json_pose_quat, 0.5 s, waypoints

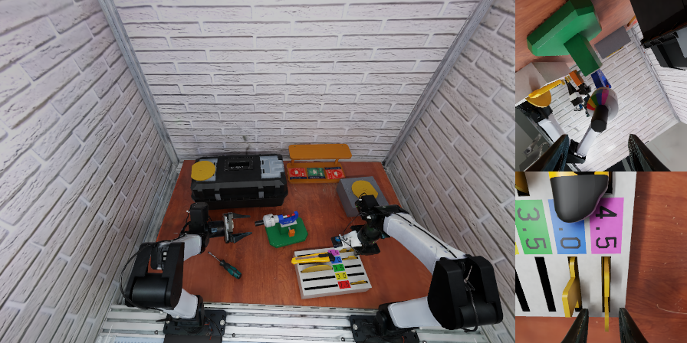R 237 -259 80, -2 8 -100, 99 13 -1, 27. L 293 145 142, 25 -95 -17, 83 12 54, 55. Camera -91 82 894, 65 3 -76, 3 -100 -2
{"right": {"position": [0.237, -0.259, 0.080], "rotation": [0.033, -0.660, -0.750, -0.022], "gripper": 0.027}, "left": {"position": [0.293, 0.145, 0.142], "rotation": [0.600, 0.623, 0.445, -0.231], "gripper": 0.055}}

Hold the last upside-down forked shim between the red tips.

{"right": {"position": [0.239, -0.258, 0.076], "rotation": [0.031, -0.660, -0.750, -0.025], "gripper": 0.023}, "left": {"rotation": [0.600, 0.623, 0.446, -0.230], "gripper": 0.056}}
